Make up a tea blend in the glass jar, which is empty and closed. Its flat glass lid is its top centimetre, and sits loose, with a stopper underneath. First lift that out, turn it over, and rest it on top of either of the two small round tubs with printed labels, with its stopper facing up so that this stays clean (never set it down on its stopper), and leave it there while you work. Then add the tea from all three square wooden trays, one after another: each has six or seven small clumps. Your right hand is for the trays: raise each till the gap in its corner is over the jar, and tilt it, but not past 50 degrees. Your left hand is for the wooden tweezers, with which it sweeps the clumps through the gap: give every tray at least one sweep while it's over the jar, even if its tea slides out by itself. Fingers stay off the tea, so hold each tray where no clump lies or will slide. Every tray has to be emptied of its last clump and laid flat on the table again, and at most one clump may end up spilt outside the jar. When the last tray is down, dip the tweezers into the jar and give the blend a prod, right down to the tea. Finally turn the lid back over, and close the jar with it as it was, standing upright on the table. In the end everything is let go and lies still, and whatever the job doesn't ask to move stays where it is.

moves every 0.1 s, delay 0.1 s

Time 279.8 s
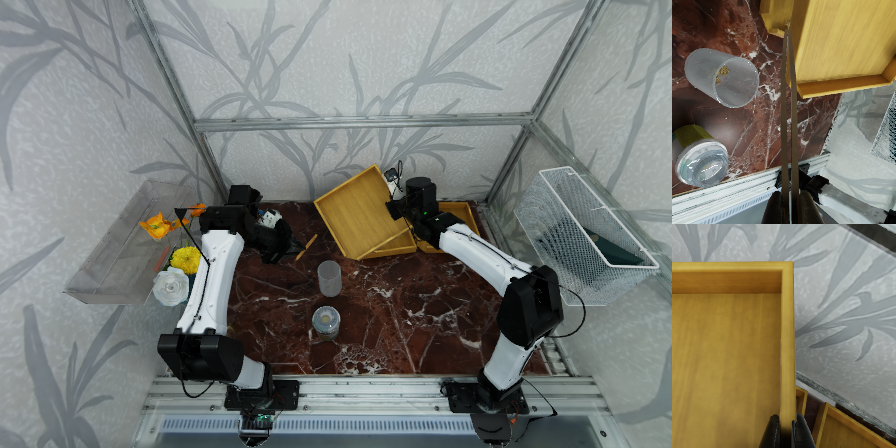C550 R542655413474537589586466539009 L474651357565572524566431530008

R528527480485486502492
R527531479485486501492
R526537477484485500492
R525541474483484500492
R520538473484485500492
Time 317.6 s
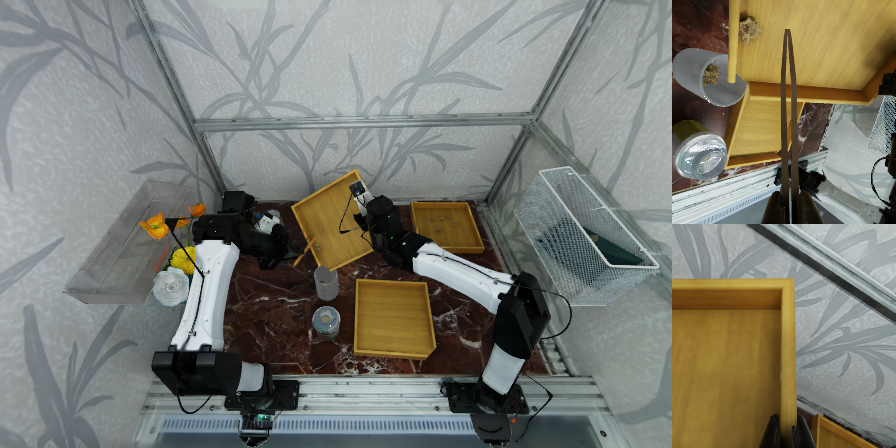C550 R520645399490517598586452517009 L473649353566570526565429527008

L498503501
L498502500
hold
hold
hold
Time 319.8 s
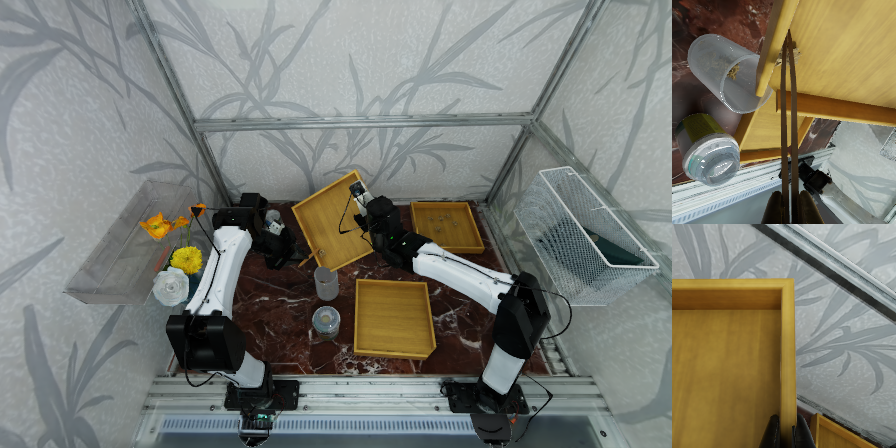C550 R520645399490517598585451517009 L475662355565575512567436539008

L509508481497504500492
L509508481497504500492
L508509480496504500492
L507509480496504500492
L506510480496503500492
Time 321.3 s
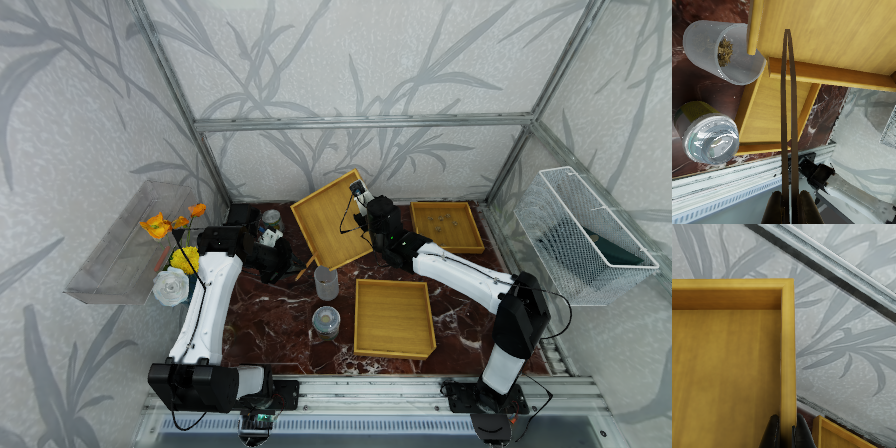C550 R520644399489516598586452517009 L474653348565572523566431530008

L495486517504498500492
L497489513503499500492
L499494506
L499497503
hold
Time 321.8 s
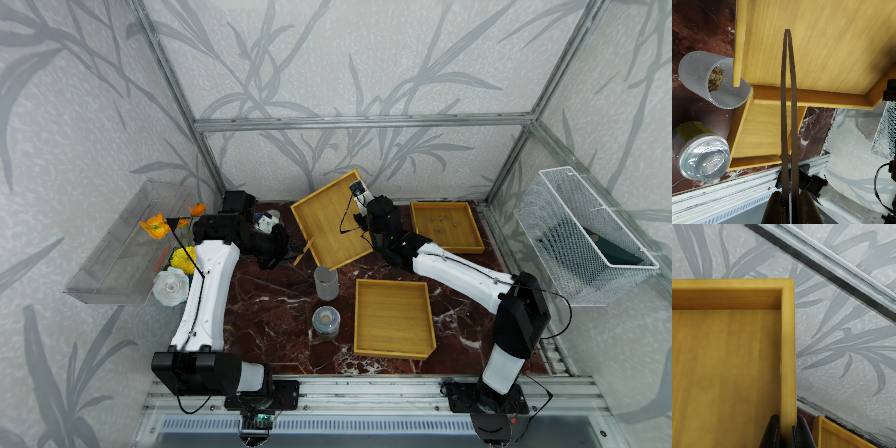C550 R520644399489516598586452517009 L473650353565571527565430529008

hold
hold
hold
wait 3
R503500505498500500492
R506498511496501501492
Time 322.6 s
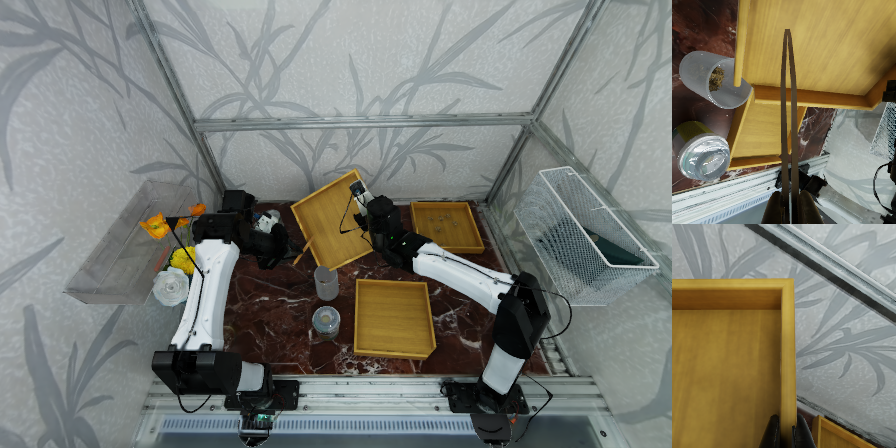C550 R520644399490517598586452517009 L472649353564572527565430529008

R512499522492501503492
R517503532488501506492
R521522536484502507492
R520542534481501506492
R517556530478500506492
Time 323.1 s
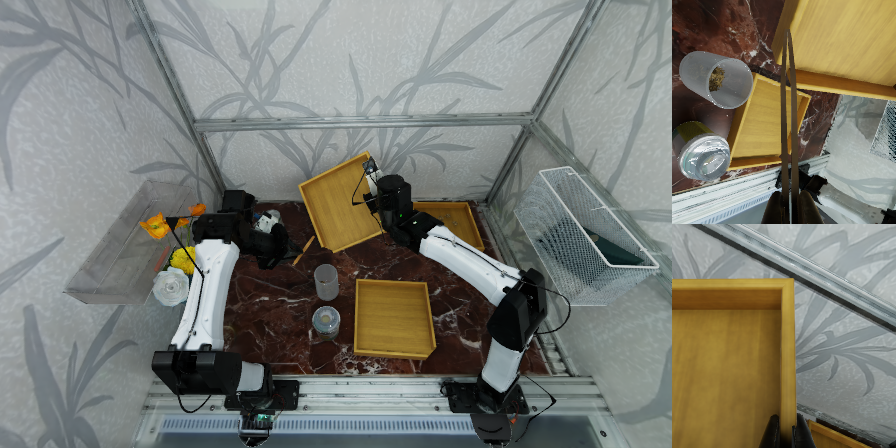C550 R529636408494520598590459514009 L472649353564572527566430529008

R515561527478499506492
R514558524480499508492
R515553522481500509492
R509541516485499508492
R508541516486500509492
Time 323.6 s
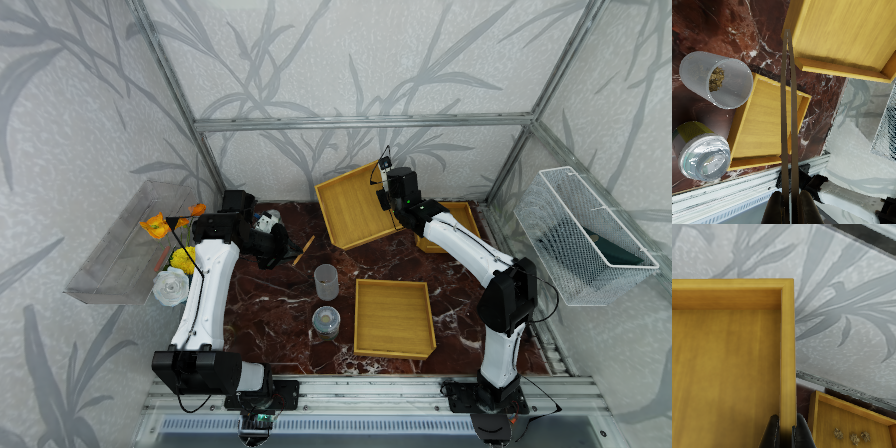C550 R540652420497540592594469517009 L472649353564572527566430529008

R511544516486500509492
R514550519485501510492
R508546515486500508492
R510549515486500508492
R510550514486500508492
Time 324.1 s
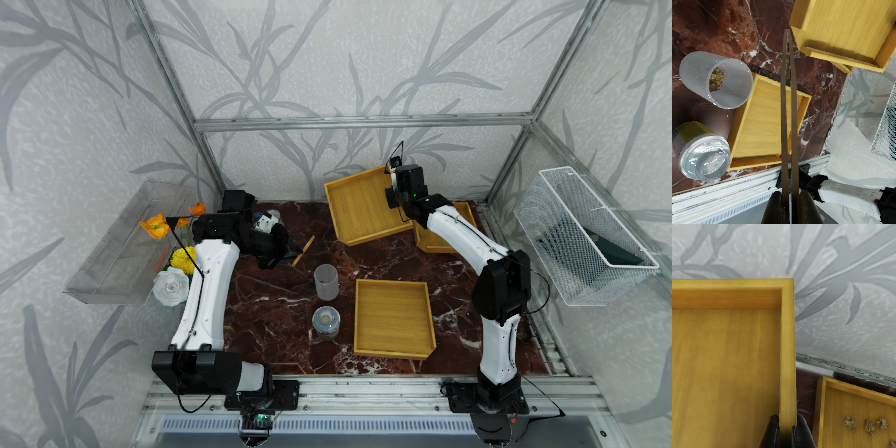C550 R547661426497549587596478516009 L472649353564572527566430529008

R511552516486500509492
R506546512487500508492
R506549511487500508492
R508552510487500508492
R510555512487500509492
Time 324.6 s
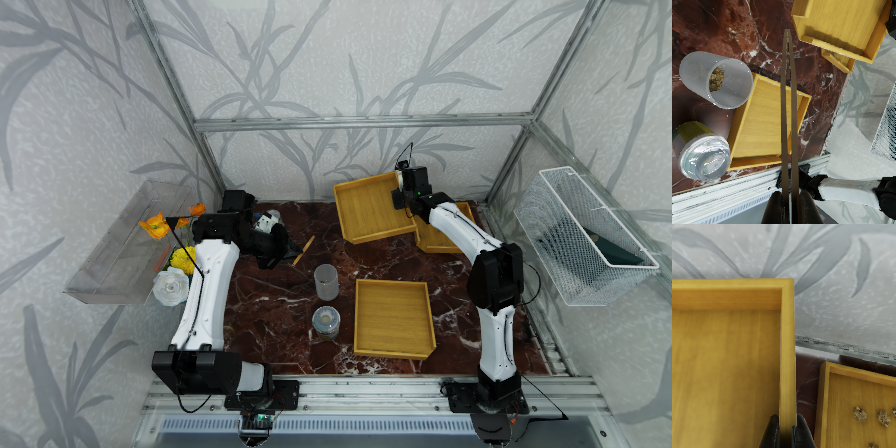C550 R553673431496557582598486514009 L472649353564572527566430529008

R505549509488499507492
R505552509488499507492
R505553508489500507492
R505554508489500507492
R502560507490499507492
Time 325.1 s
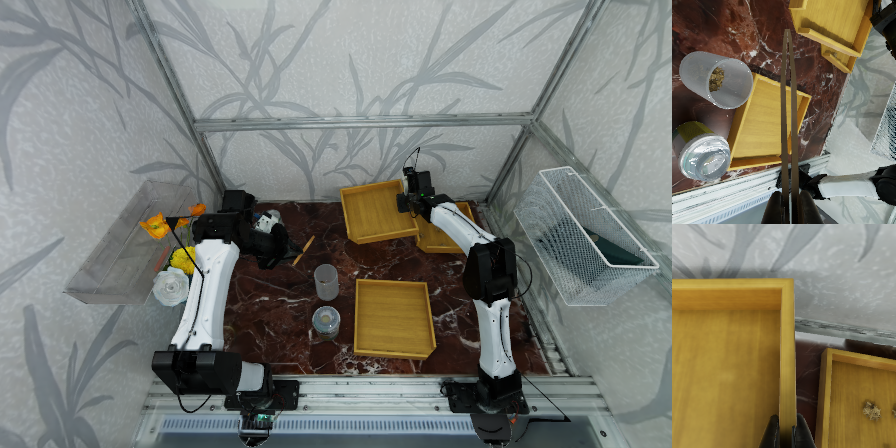C550 R559687436496564576599492512009 L472649353564572527566430529008

R500562506492498506492
R497550504494498505492
R495549501495497504492
R494549499495497504492
R495548498495497503492
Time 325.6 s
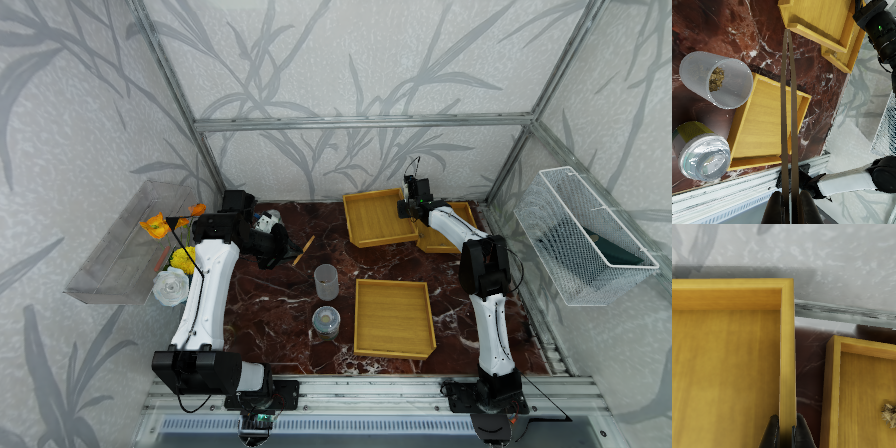C550 R561699439495567574599495512009 L472649353564572527566430529008

R495549496495497503492
R496547496495498503492
R496542495495498503492
R496539496495498503492
R497538495495498503492
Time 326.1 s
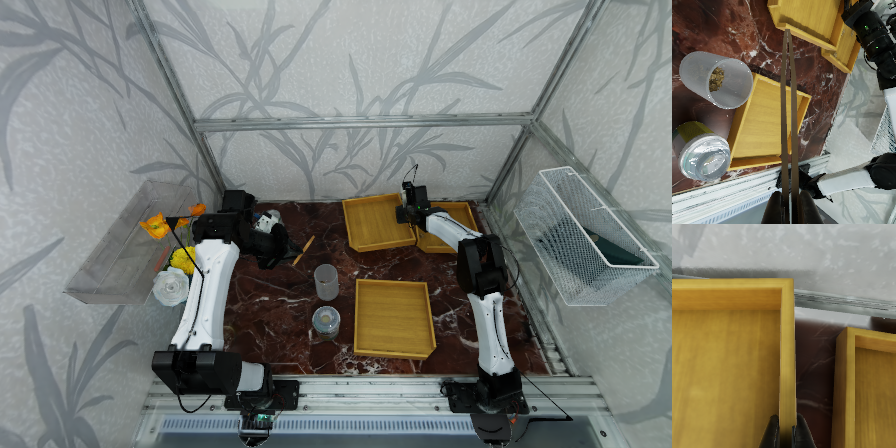C550 R560706439494567574599495512009 L472649353564572527566430529008

R497539494494498503492
R497540493494498502492
R497541492493498502492
R498541492493498502492
R498539492493498502492
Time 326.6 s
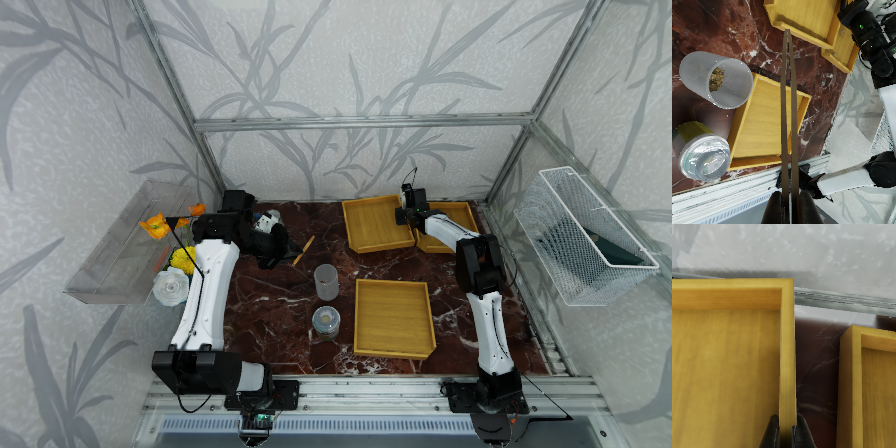C550 R560709440494566575599495512009 L472649353564572527566430529008

R498536492494498502492
R498533492494498503492
R498532492493498502492
R497531492493498502492
R497530492493498502492
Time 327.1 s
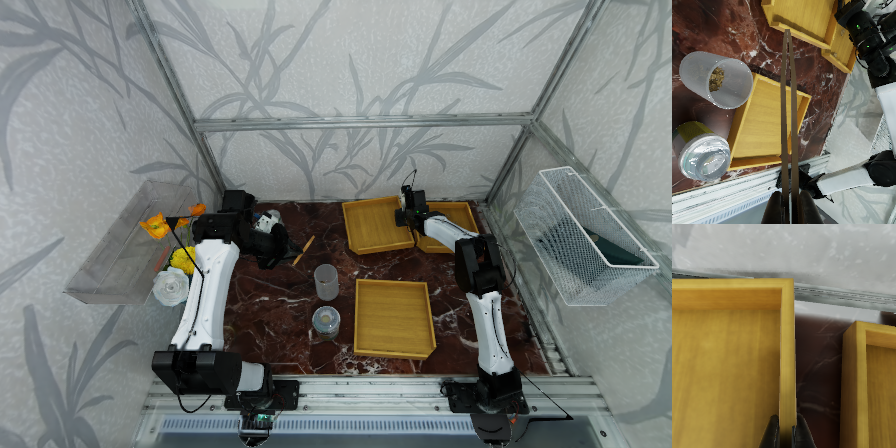C550 R560711440494566575599495513009 L472649353564572527566430529008

R498528492494498502492
R499520493495499502492
R498509496
hold
hold
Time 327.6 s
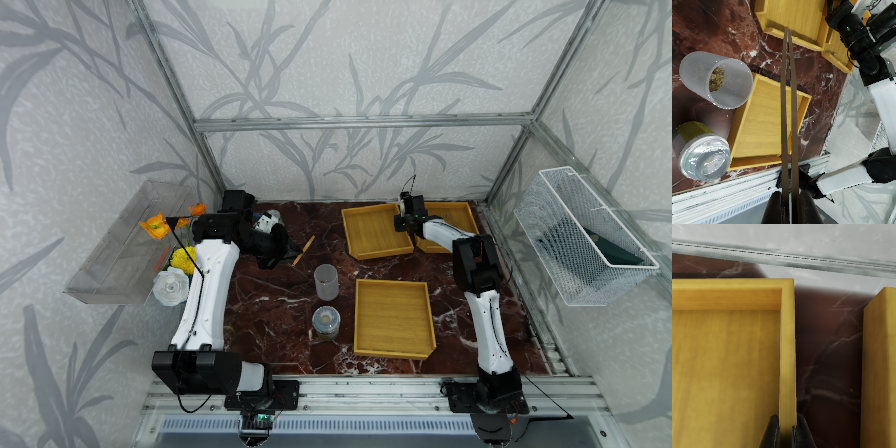C550 R560718438491570571599498514009 L472649353564572527566430529008

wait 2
R500499500500500500522
R500499500500500500522
R501499500500500499517
R502501499
R503501499
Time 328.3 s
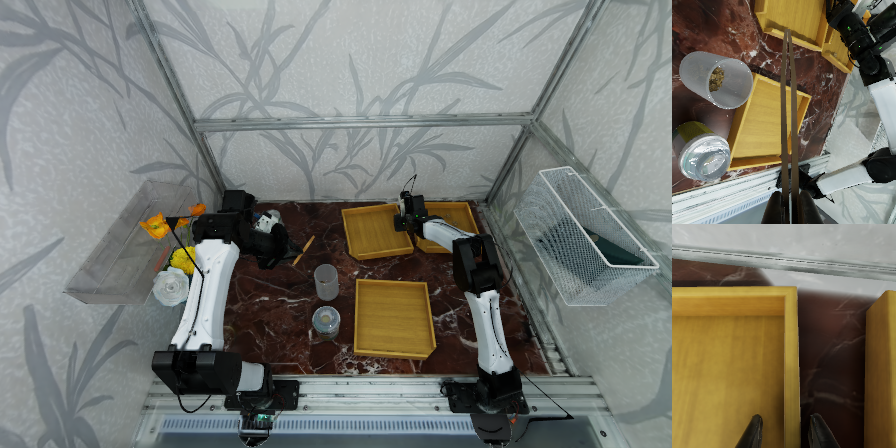C550 R559718438490569571599500514029 L472649353564572527566430529008

R503501499
R502495499
R502489498
R502476498
R502464498
R502451498
R503440498
R517445496501501499505
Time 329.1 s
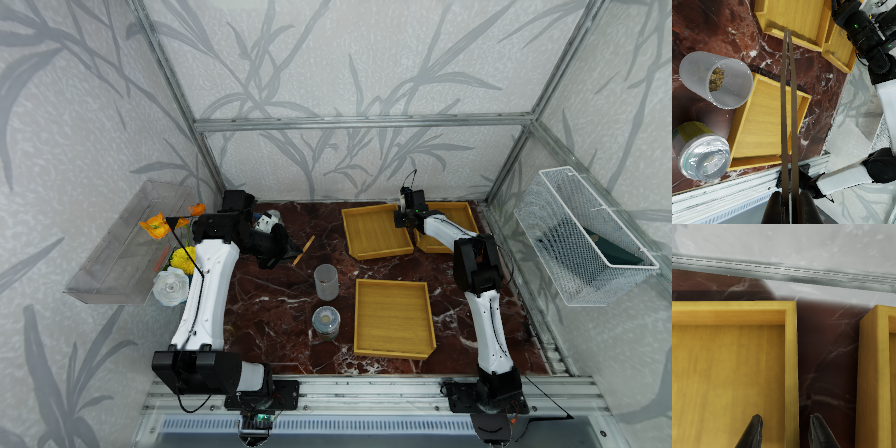C550 R559710439490571570599500514029 L472649353564572527566430529008

R531454494501503499505
R542472492500504499500
R551486493499505498500
R551497491497504498500
R531498492498501499500
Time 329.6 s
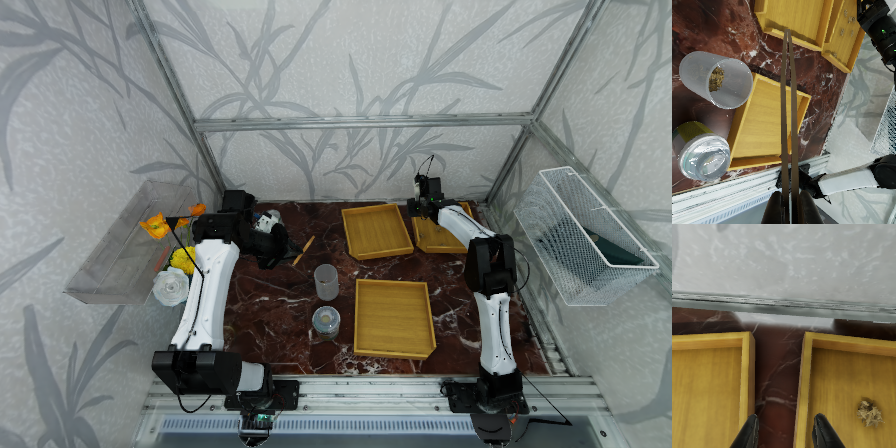C550 R575701440496570572600499506034 L472649353564572527566430529008

R528495492499501499500
R527491493500500499500
R535489493501501500500
R529486495
R535486496502502500500
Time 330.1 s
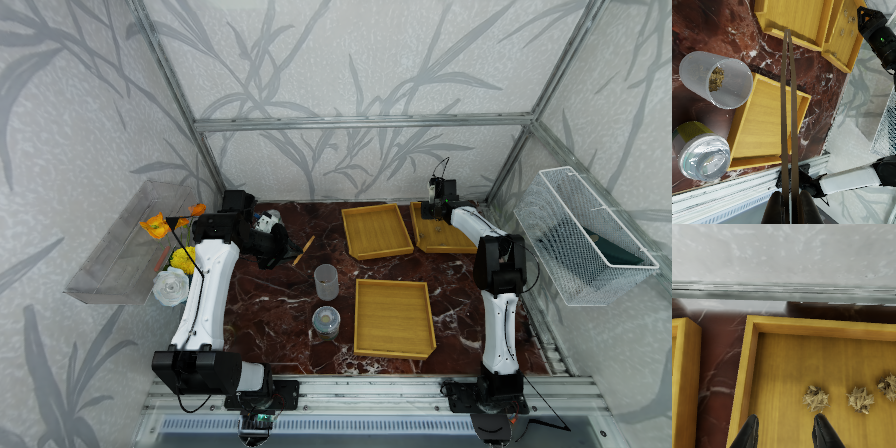C550 R588704438499572569600499502034 L472649353564572527566430529008

R534486497503502499500
R536487496503502499500
R526487496
R527486497503501499500
R533485498503501499500
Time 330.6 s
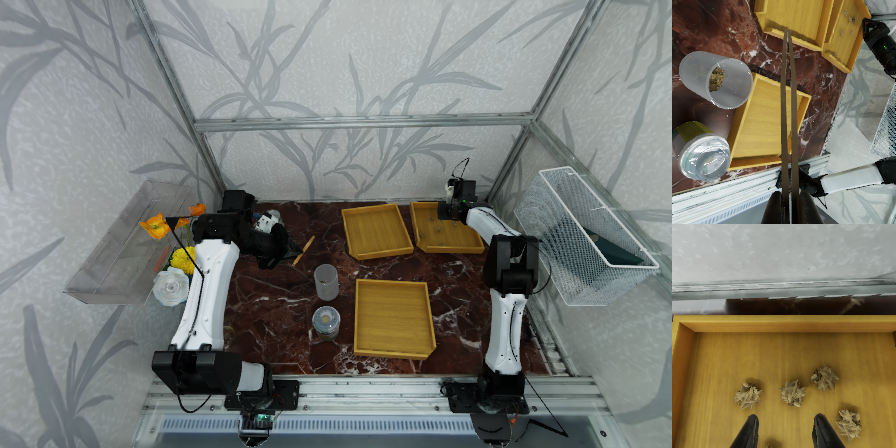C550 R603704438504572569600499495034 L472649353564572527566430529008

R538486498503502499500
R540487498503502499500
R542488499503502499500
R532488500503501499500
R526489502503500499500
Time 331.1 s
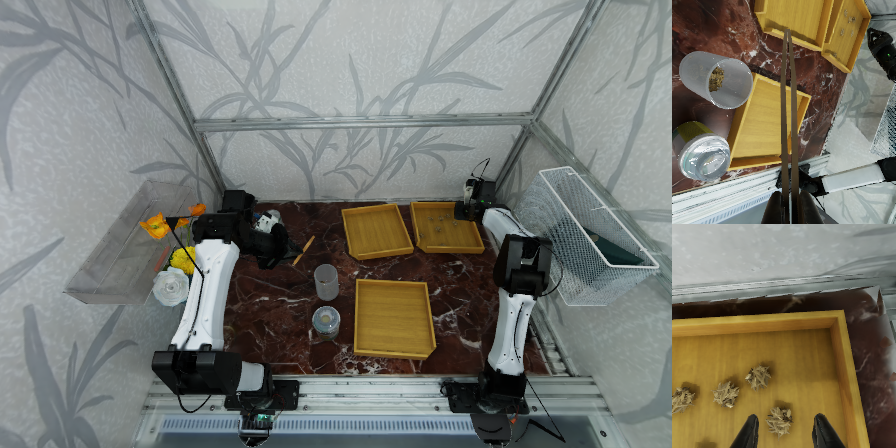C550 R618704437508572569599499489034 L472649353564572527566430529008

R521494502502500500500
R516497502
R511502501
R509508500498499500500
R507513500
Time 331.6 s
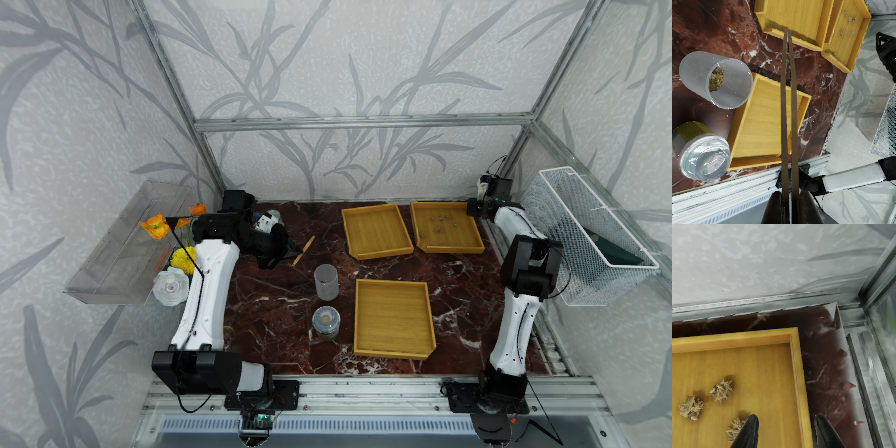C550 R627699438511569572599499486034 L472649353564572527566430529008

R507515499
R507516498497499500500
R505514498497499500500
R502516498
R500518499498498500500
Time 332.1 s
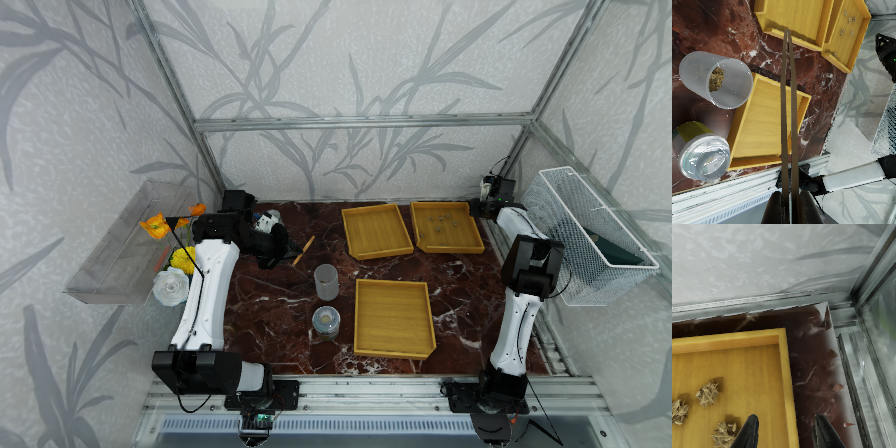C550 R630700438512569572599499485034 L472649353564572527566430529008

R499519499
R499519499498498500500
R498520498497498501500
R498520497497498501500
R498519497497498501500
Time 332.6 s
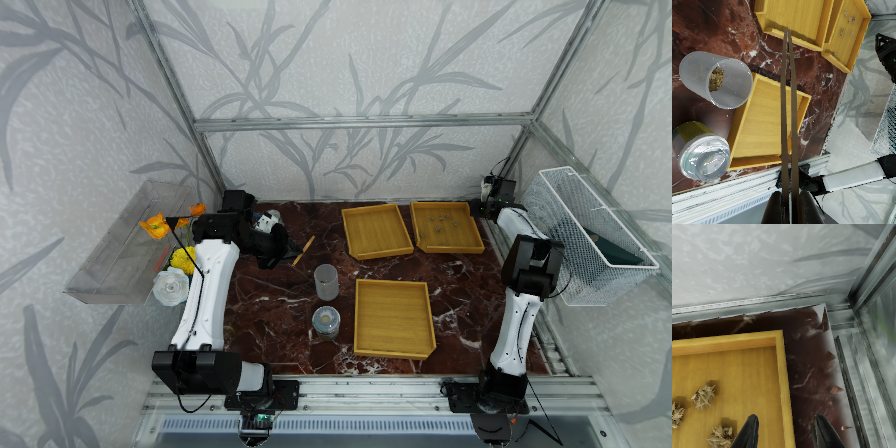C550 R631701438512568572599498485034 L472649353564572527566430529008

R498518497497498501500
R498517497497498500500
R498516497497499500500
R499512498
R499504499
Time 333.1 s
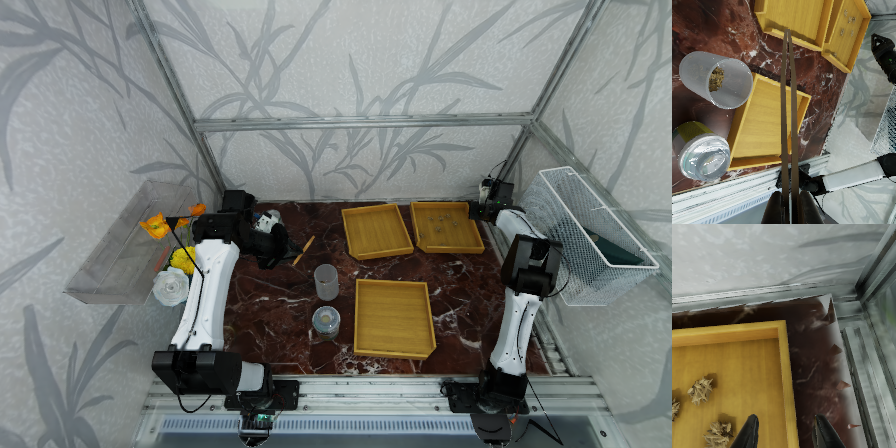C550 R630705438510570571599499487034 L472649353564572527566430529008

R500499501
R500496501
R500497500
R500497500
R501497500
R501497500
R500497500
R500497500
R500497500
R501498500
R501502500
R502507500
R502516501
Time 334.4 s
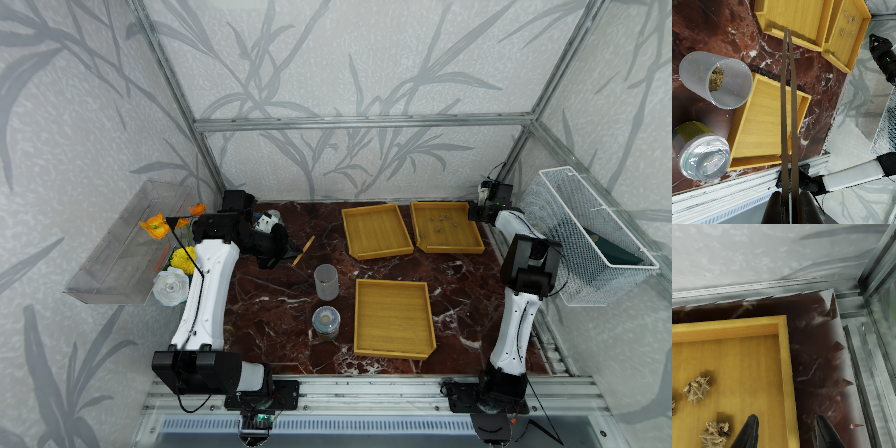C550 R630706438510570571599499487034 L472649353564572527566430529008

R502522501501500500500
R502523501
R502524502
R501523502
R500520502
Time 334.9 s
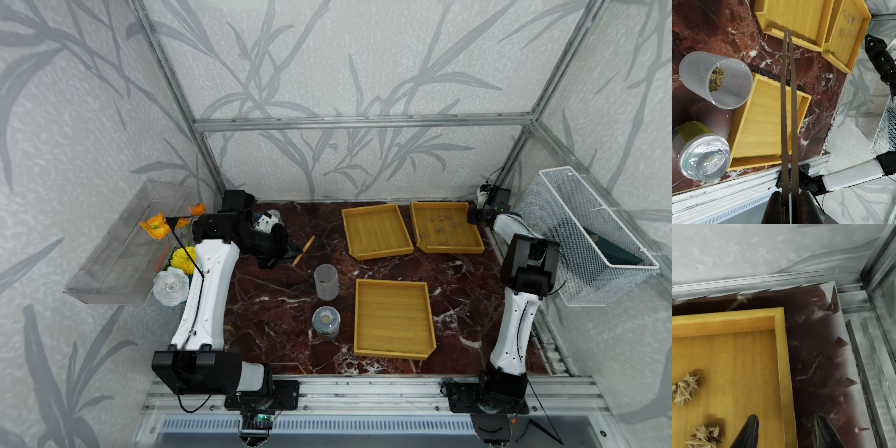C550 R631711438511569571599498487034 L472649353564572527566430529008

R500519501
R500519501
R499519500
R499520500
R499519500
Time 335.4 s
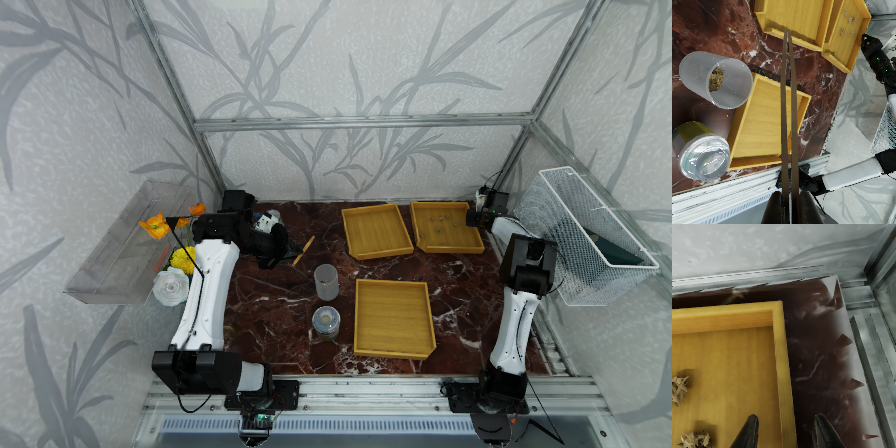C550 R631714438511569572599498487034 L472649353564572527566430529008

R499516500
R499514500
R499512499
R499511499
R499512499
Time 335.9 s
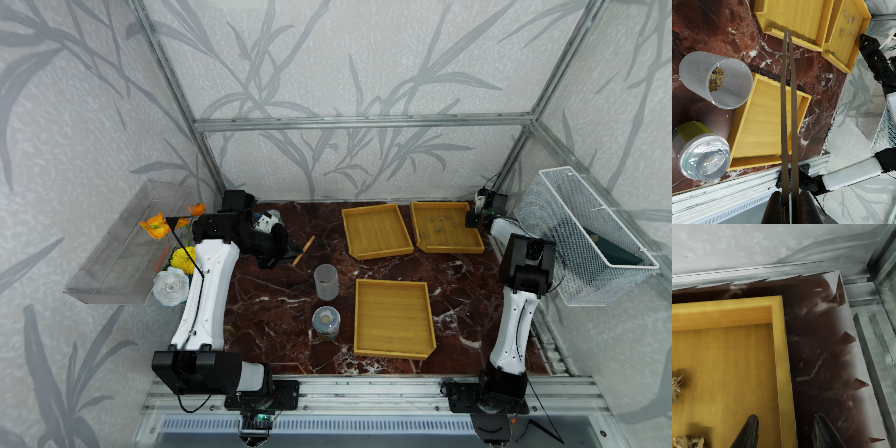C550 R631716438511568572599498487034 L472649353564572527566430529008

R499512499
R499511499
R499508499
R499503499
hold
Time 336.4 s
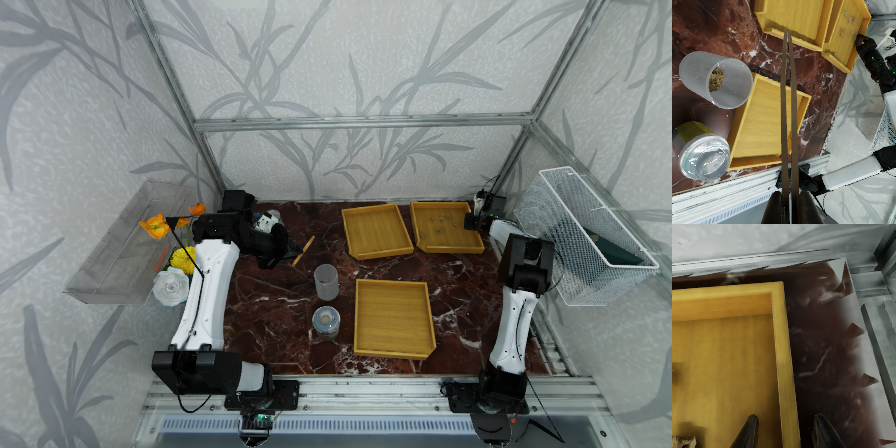C550 R631719438510570571599499487034 L472649353564572527566430529008

R500498500
R500497501
R500497501
R500497501
R500497501
R500497501
R500497501
R501497500
R501497500501500500466
R501497500501500500466
R500498501501500500486
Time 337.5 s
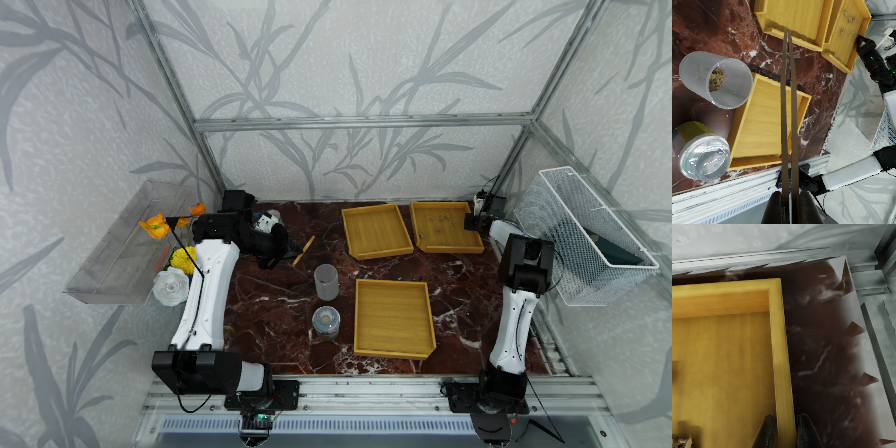C550 R631719438509569572599499489009 L472649353564572527566430529008

R503499499500503499492
R502499499500502499492
R502499499500502499492
R502493500
R502487500
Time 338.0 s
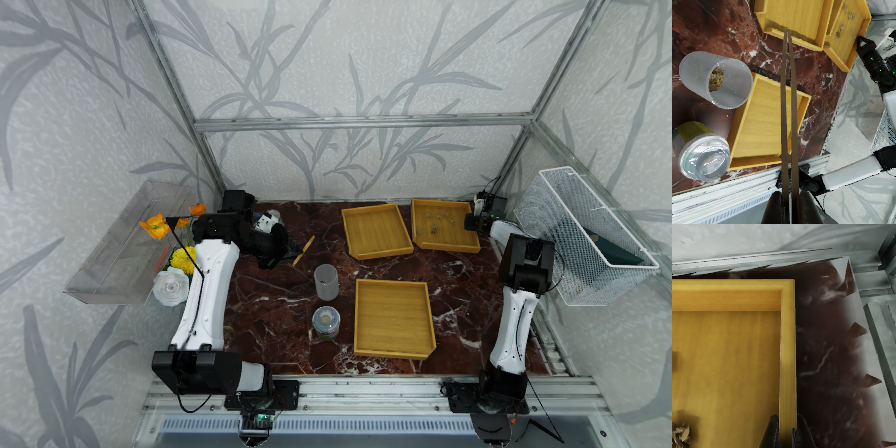C550 R631719438509569572599500488009 L472649353564572527566430529008

R502475500
R502464500
R501446499500501499492
R500430500
R486420500503497499492
R484427503506497499492
R471426502507494499492
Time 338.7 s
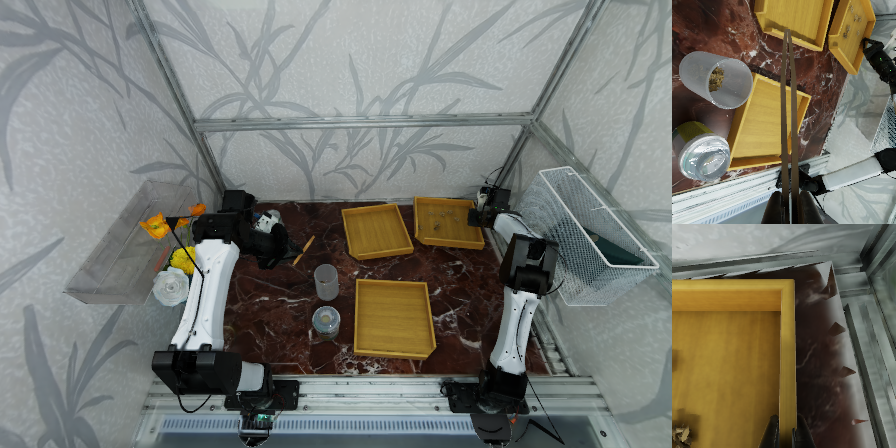C550 R632712436512574567599497485009 L472649353564572527566430529008

R459437503508492499492
R451444502508491499492
R447446501509491499492
R458454500508492500492
R461457500508493500492
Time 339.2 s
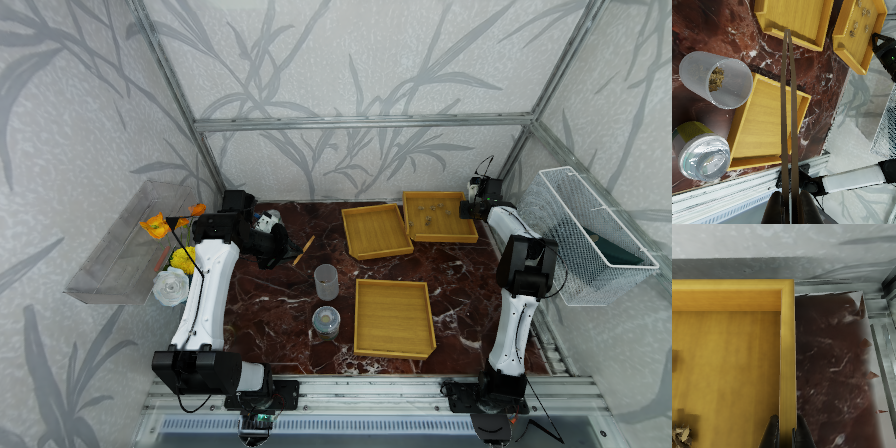C550 R618700435508572569600495493009 L472649353564572527566430529008

R462458499508494500492
R457458497508493500492
R460457499509494501492
R457454500510493501492
R458453500510494501492
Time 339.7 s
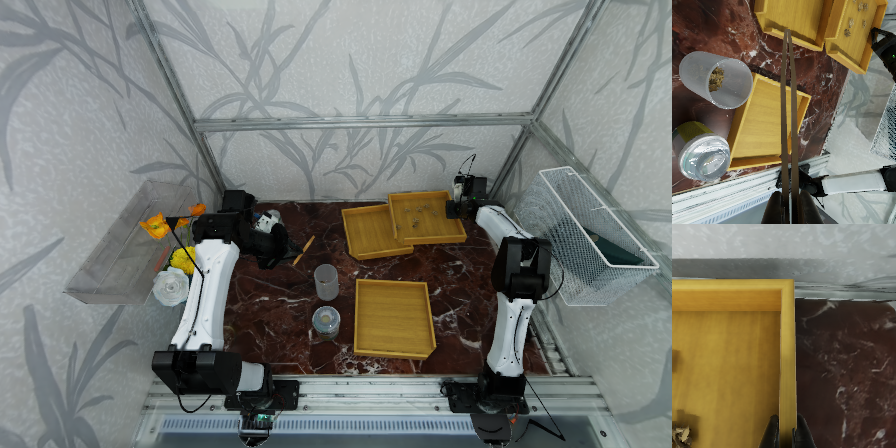C550 R602696434504572570600493502009 L472649353564572527566430529008

R456452499510494501492
R462455500510495502492
R460455499509494502492
R459456497509494502492
R455455496509494502492
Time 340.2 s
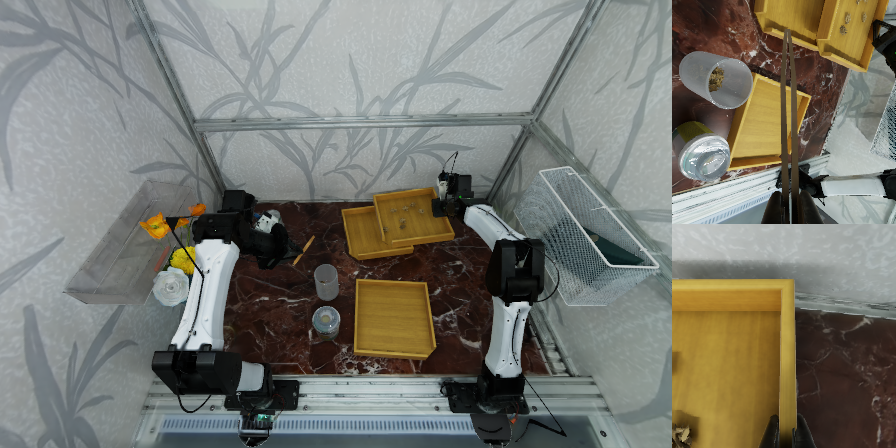C550 R590692433500570572599490509009 L472649353564572527566430529008

R461456496509495503492
R459455496509495503492
R459455495508495503492
R456454495508495503492
R463454496508496504492
